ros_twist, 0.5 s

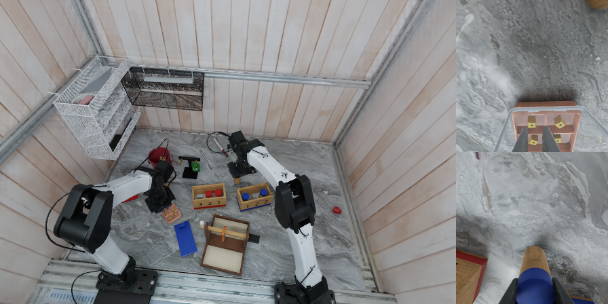R 431 -51 92, 22 13 -97, 49 -87 0, 29. L 262 240 40, 0 -2 -100, 66 -75 2, 14. Camera -106 -41 880, 64 4 -77, 9 -100 2

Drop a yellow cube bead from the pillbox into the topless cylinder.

right_twist: {linear: {x: 0.000, y: 0.000, z: 0.000}, angular: {x: 0.00, y: 0.00, z: 0.00}}
right_gripper: {position: 0.020}
left_twist: {linear: {x: 0.000, y: 0.000, z: -0.001}, angular: {x: 0.00, y: 0.00, z: 0.00}}
left_gripper: {position: 0.013}
